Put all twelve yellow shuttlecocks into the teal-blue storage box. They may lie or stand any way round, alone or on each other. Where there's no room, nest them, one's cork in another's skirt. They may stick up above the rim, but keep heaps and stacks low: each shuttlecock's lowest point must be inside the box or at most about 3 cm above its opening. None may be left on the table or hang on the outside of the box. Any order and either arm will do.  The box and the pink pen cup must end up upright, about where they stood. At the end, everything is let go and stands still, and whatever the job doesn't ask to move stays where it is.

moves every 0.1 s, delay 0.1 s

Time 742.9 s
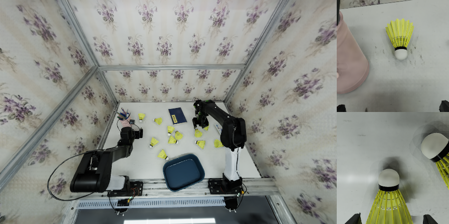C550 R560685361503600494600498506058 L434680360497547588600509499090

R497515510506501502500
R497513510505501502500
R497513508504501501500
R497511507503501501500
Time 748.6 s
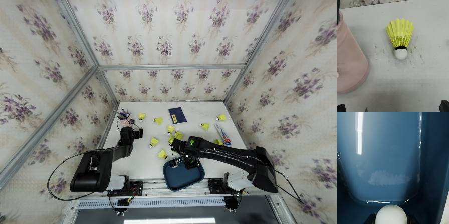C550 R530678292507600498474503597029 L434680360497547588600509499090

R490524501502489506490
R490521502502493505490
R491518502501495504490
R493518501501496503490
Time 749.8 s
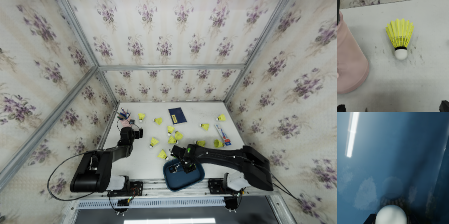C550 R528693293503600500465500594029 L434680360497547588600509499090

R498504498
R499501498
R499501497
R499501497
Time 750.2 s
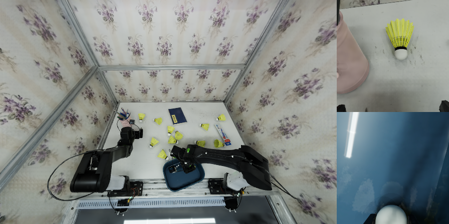C550 R528694293502600501465500594029 L434680360497547588600509499090

R500501497
R500500498
hold
hold
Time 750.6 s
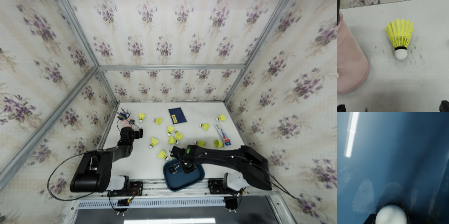C550 R528695292503600501463500593029 L434680360497547588600509499090

hold
R500500499499500501514
R500500499500500501510
R500499500500501500507
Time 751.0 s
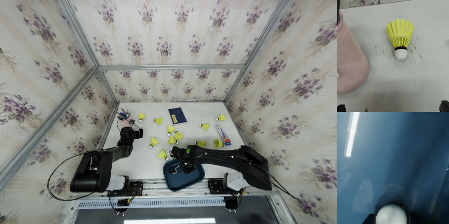C550 R528695292502600500463501593035 L434680360497547588600509499090

hold
R499498501
R499498501
R499498501
R499480501
R499461501
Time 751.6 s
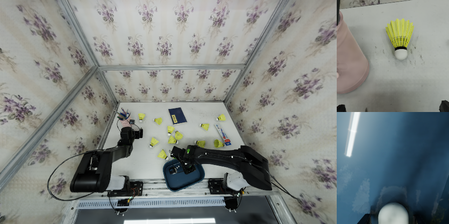C550 R528695292503600500463501593038 L434680360497547588600509499090

R500441505500506501500
R505431508500512501500
R517437514499515498519
R526446520498517496519
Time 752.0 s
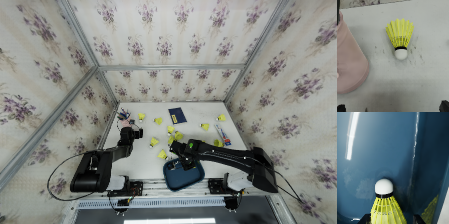C550 R525678295498600502467497594043 L434680360497547588600509499090

R531462524497516495511
R531471526497514495500
R530480529498512496500
R528486532498510497500
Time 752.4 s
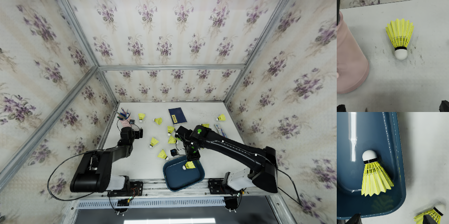C550 R532665304499600501485499599057 L434680360497547588600509499090

R526493535498509497500
R524499537498508497500
R523503537498508497500
R522505538499508498500
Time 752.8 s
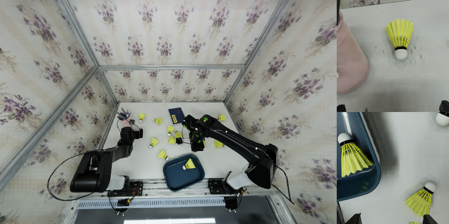C550 R540662316500600500499500600058 L434680360497547588600509499090

R522507538500508499500
R521508539500508499500
R520509541501508499500
R518510543501508500500
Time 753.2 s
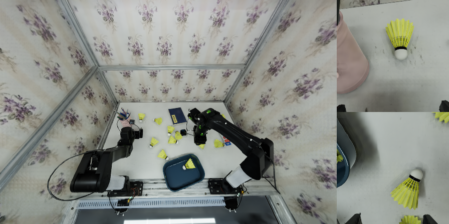C550 R547664327501600498511502599058 L434680360497547588600509499090

R519512543502508500500
R520513543502508500500
R520513543502509500500
R520512544501509500500
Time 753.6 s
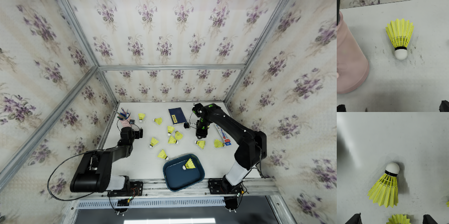C550 R554668339501600498522502598058 L434680360497547588600509499090

R520512544501509499500
R520513543501509499500
R521514541501509499500
R522514541501510499500
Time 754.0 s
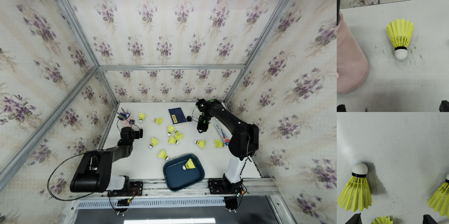C550 R560671352500600498533502594058 L434680360497547588600509499090

R523514541501511499500
R523515541500511499500
R523518537499511499500
R522522534498512499500
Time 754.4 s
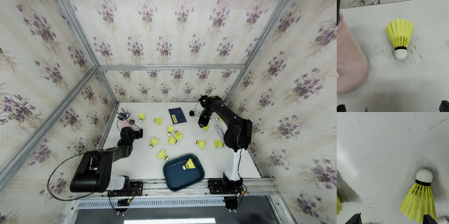C550 R566675366499600500543500590058 L434680360497547588600509499090

R519530524497511499500
R514534516497510498500
R509530510498508499500
R506528508500505499500
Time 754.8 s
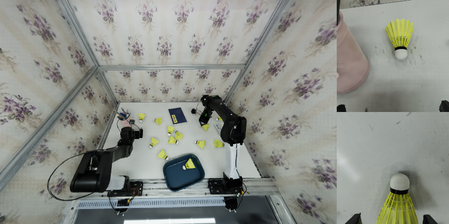C550 R571682373500600498551502586058 L434680360497547588600509499090

R505527504500504499500
R504528502
R504525503
R504521504
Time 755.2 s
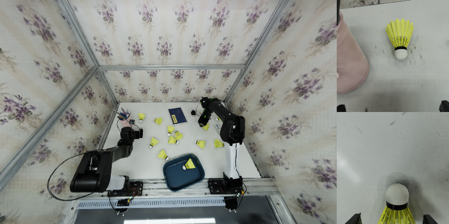C550 R571688374500600498553502584058 L434680360497547588600509499090

R504521503
R504518502
R505519501
R505520500
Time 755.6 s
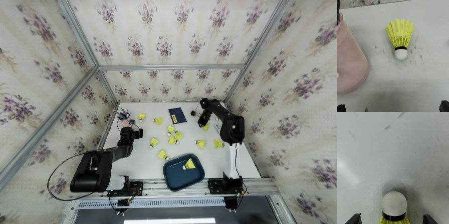C550 R571691375500600500554500584058 L434680360497547588600509499090

R505521499
R504519499
R504515499
R504513499
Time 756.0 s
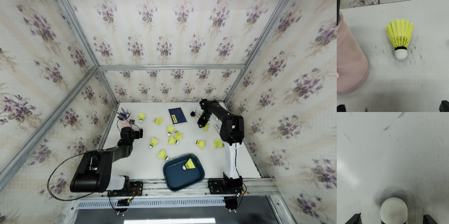C550 R571693375500600500554500584058 L434680360497547588600509499090

R504512499
R504512498
R505512498498501499500
R504511498
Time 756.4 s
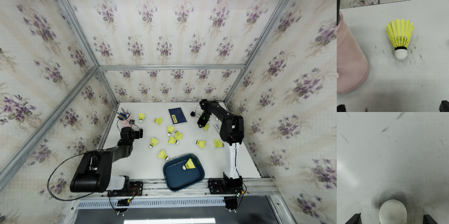C550 R571694375500600500554500584058 L434680360497547588600509499090

R504507499
R503502501
R502499501
hold
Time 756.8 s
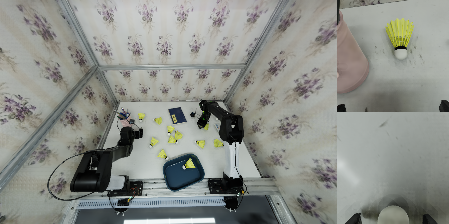C550 R572696374500600498554501584058 L434680360497547588600509499090

hold
hold
R500499500500500500460
R500499500500500500460
R500499500500500500477
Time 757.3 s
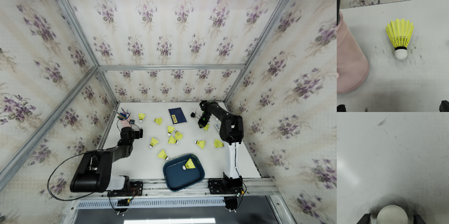C550 R572696375500600498554501584034 L434680360497547588600509499090

R500499500500500500488
R500499500500500500488
R500499500500500500488
R499482497500498500490
R497464494500496500490
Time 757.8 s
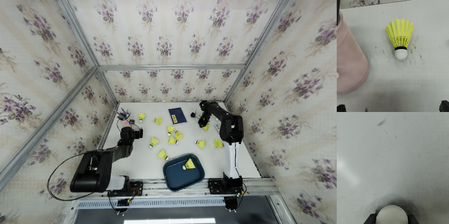C550 R572696374500600498554501584028 L434680360497547588600509499090

R493455485500493500490
R489451476501491500490
R485456464501489500490
R481463458501487500490
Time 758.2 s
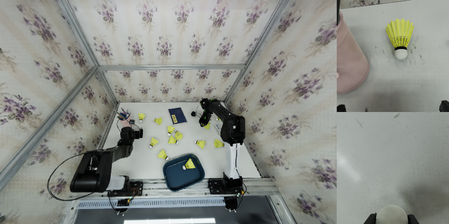C550 R571688371501600497552502585028 L434680360497547588600509499090

R480473456501487500490
R481480457501487501490
R481483459502488501490
R480483463504488501490
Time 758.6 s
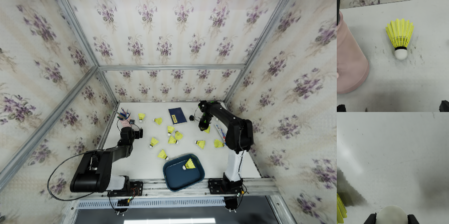C550 R566682356502600495542504591028 L434680360497547588600509499090

R479482464505488502490
R480483464505488502490
R481483463504488502490
R481484463503489502490
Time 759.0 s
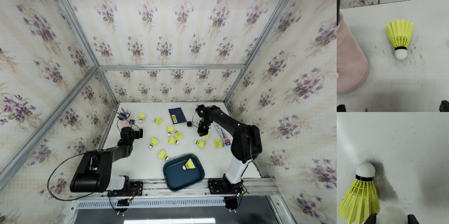C550 R560679343502600495532504595028 L434680360497547588600509499090

R480485462503489502490
R481486461503489502490
R481486459502490502490
R482486459502491502490
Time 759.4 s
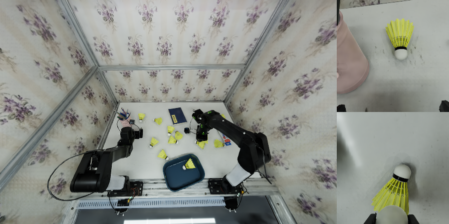C550 R554675331502600497520502598028 L434680360497547588600509499090

R482487458501491502490
R484488456500491501490
R484488455500492501490
R485488455500492501490
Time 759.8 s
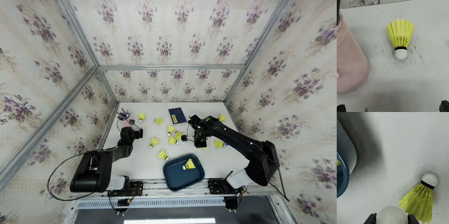C550 R547672319502600499508501600028 L434680360497547588600509499090

R486489455500493501490
R486489455499493501490
R487490455499493501490
R487492455499493501490
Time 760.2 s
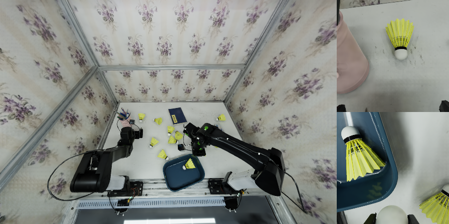C550 R541670306502600500497500600028 L434680360497547588600509499090

R487495454499494501490
R487498454499494501490
R488505456499494501490
R488510459499494501490
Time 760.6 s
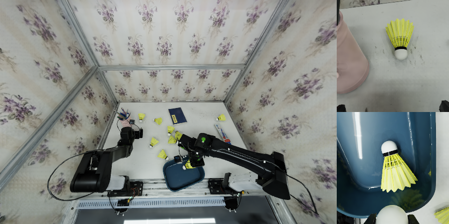C550 R536669292502600500486500599028 L434680360497547588600509499090

R490520467499494502490
R489527474500494504490
R491534485500496504490
R490533492500498505490
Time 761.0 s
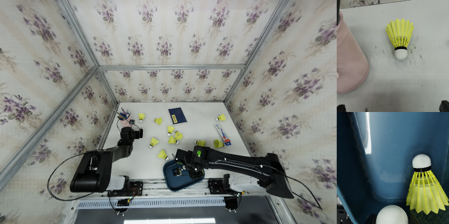C550 R534677282506600500478501597028 L434680360497547588600509499090

R489526498500499506490
R489523498500499506490
R490520498500499506490
R491518497499499505490
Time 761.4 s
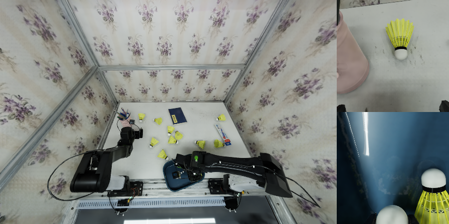C550 R534686281505600501477501597028 L434680360497547588600509499090

R492515497499499504490
R493512497499499504490
R494511497499499503490
R496508496499499503490
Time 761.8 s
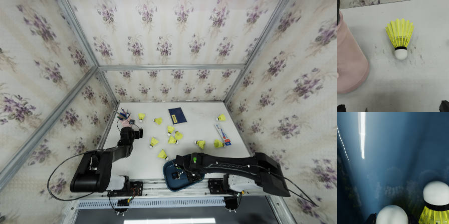C550 R533690281503600501477500597028 L434680360497547588600509499090

R496508496
R497508496
R497509496
R497507496
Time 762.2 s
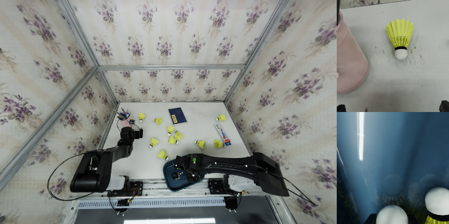C550 R533693282502600501477499597028 L434680360497547588600509499090

R497504496
R496502496
R497501495
R498501495
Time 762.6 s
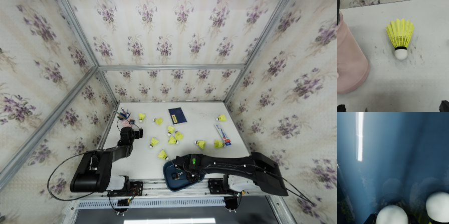C550 R532694282502600501477499597028 L434680360497547588600509499090

R499501496
R500501497
hold
hold
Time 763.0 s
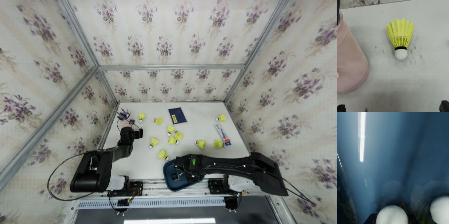C550 R532694281501600500476500597028 L434680360497547588600509499090

hold
hold
hold
R500499500500500500514
R500499500500500500510
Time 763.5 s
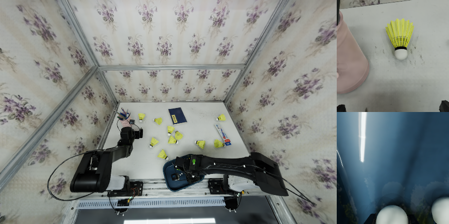C550 R532694280501600500476500597029 L434680360497547588600509499090

R500499500500500500507
hold
hold
hold
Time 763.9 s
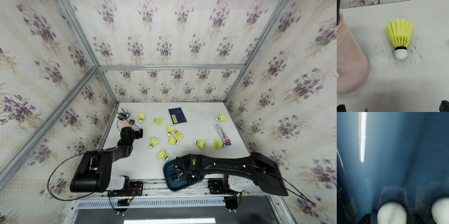C550 R532694280501600500476500597038 L434680360497547588600509499090

hold
R500481500
R500463500
R501444505501504501500
R504436510501508501500
R516451519500512499520
